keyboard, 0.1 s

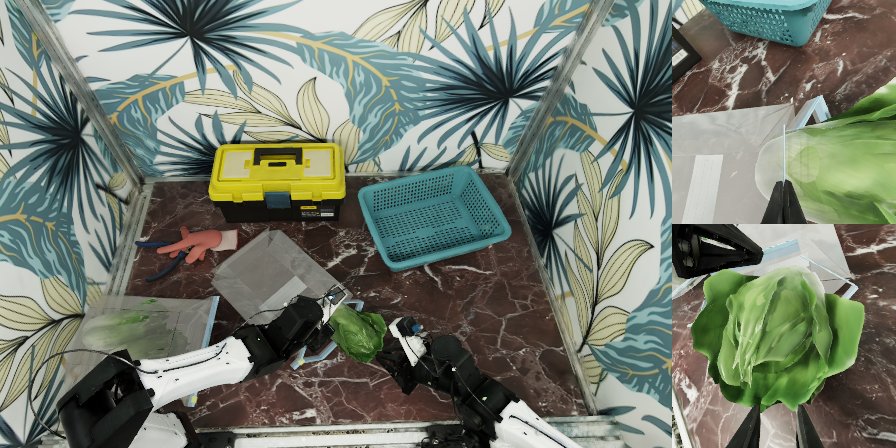R 110 908 267, -74 50 44, 64 34 69, 24. L -19 881 355, 44 65 62, 70 20 -69, 1. Camera 996, 0 83 56, 100 -1 0

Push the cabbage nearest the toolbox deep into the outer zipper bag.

R> x1 L> x1
